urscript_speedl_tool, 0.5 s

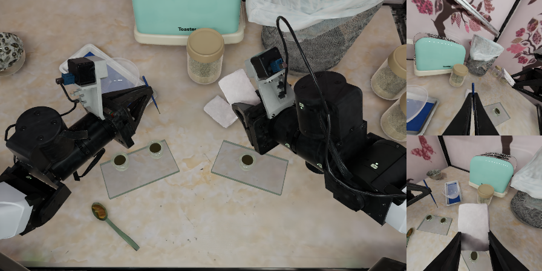R 90 491 298, -48 51 71, 83 0 56, 44. L -89 500 319, 67 6 74, 70 -39 -60, 2. Camera 695, 2 90 43, 100 -3 0

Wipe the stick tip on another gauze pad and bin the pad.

speedl(in_tool([0.093, 0.205, -0.134, -0.29, 0.05, 0.18]), a=5) # right
rq_move(165) # right
speedl(in_tool([-0.001, -0.002, 0.001, 0.01, -0.01, 0.00]), a=5) # left
rq_move(255) # left
